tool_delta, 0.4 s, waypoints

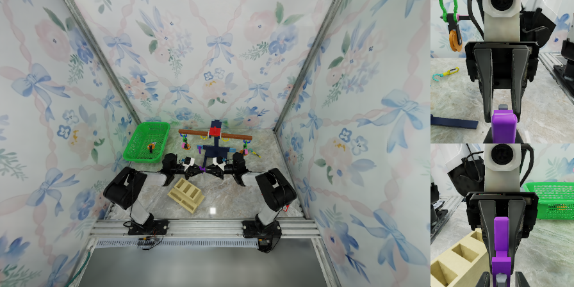R -42 723 389, -100 9 1, 1 -1 100, 22. L -78 728 388, 100 6 -1, -1 1 -100, 13. Camera 898, 0 78 63, 100 0 0

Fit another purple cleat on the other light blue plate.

R498498465490498504501 L499498502501500498489
